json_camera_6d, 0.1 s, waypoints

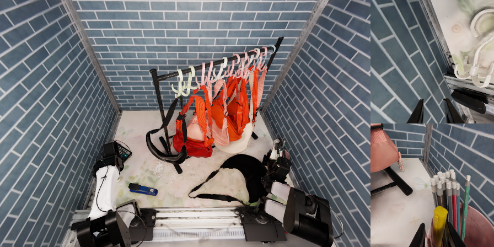R 494 161 854, 40 -50 77, 91 16 -37, 25. L -413 262 729, -70 46 55, 66 71 24, 27. Camera 881, 1 -64 -77
{"right": {"position": [0.494, 0.161, 0.854], "rotation": [-0.066, -0.851, -0.521, 0.915, 0.157, -0.373], "gripper": 0.025}, "left": {"position": [-0.413, 0.262, 0.729], "rotation": [0.278, -0.529, 0.802, 0.660, 0.711, 0.241], "gripper": 0.027}}

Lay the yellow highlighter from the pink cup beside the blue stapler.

{"right": {"position": [0.500, 0.151, 0.850], "rotation": [-0.067, -0.829, -0.556, 0.907, 0.182, -0.381], "gripper": 0.026}, "left": {"position": [-0.424, 0.247, 0.721], "rotation": [0.315, -0.508, 0.802, 0.664, 0.722, 0.196], "gripper": 0.028}}
